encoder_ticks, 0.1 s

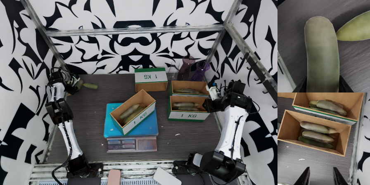R joints -28 73 84 -77 -18 -34, 267 -385 271, 48 8 -87, 17 -99 0, 36. L joints 23 154 139 -49 17 53, 581 491 27, 48 -12 -87, -52 -84 -17, 45. Camera -117 -9 959, 57 -1 -82, -3 -100 -1
1728,2881,3000,1173,1843,1664,36,2309,3799,3631,1492,2241,2652,45

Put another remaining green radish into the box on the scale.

1728,2881,3000,1173,1843,1664,36,2288,3611,3496,1462,2264,2629,0
